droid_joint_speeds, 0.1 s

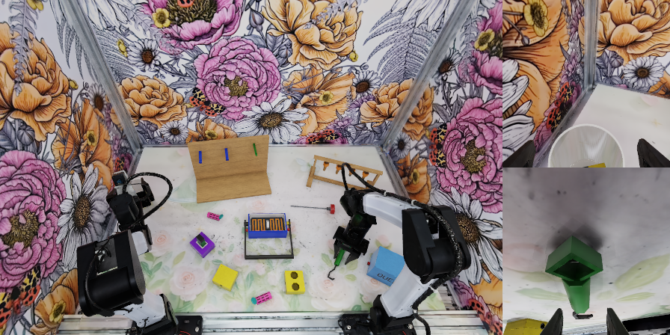R joints 6 100 56 -66 -15 39, 196 -237 32, -35 21 -91, -57 -82 2, 34. L joints 23 89 29 52 0 0, 393 465 172, 91 38 -14, 39 -92 0, 81. Camera -134 67 880, 65 -1 -76, -1 -100 0

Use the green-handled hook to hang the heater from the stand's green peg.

[0.00, 0.02, -0.11, 0.10, -0.01, 0.04, 0.64, 0.00, 0.00, 0.00, 0.00, 0.00, 0.00, 0.13]
